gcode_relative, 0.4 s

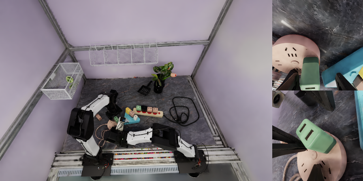R 207 208 42, 74 37 -56, -5 -81 -59, 0. L 270 194 70, -14 -15 -98, 67 -74 2, 58. Camera -111 26 876, 62 1 -78, -3 -100 -3

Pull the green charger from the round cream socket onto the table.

T1 G91 G1 X0.0 Y0.0 Z0.0 A0.0 B0.0 C0.0 S0.2
T2 G91 G1 X-3.9 Y1.5 Z-10.6 A0.3 B0.8 C0.0 S58.5
